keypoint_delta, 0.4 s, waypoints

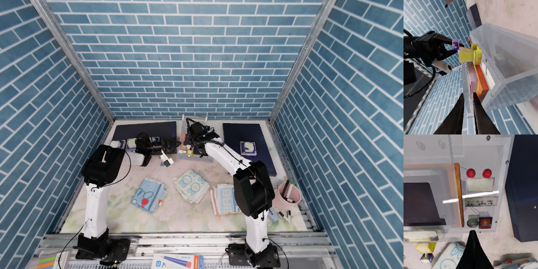R 21 686 462, 6 89 46, 99 1 -14, 0. L -121 685 504, 98 1 19, -8 91 41, 16. Camera 800, 1 77 64, 100 -1 0

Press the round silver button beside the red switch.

R500514502502502496502501496 L502503499499498498499505503
